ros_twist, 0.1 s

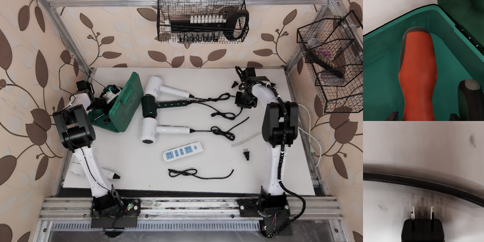R 489 -282 15, 17 -4 -98, -22 -98 0, 20. L 503 358 24, 41 -59 -70, -83 -55 -2, 41. Camera -91 20 946, 47 1 -88, 0 -100 -2

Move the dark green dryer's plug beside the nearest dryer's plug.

right_twist: {linear: {x: -0.003, y: 0.000, z: 0.033}, angular: {x: 0.00, y: 0.00, z: 0.00}}
right_gripper: {position: 0.000}
left_twist: {linear: {x: -0.003, y: 0.006, z: 0.037}, angular: {x: 0.00, y: 0.00, z: 0.00}}
left_gripper: {position: 0.042}
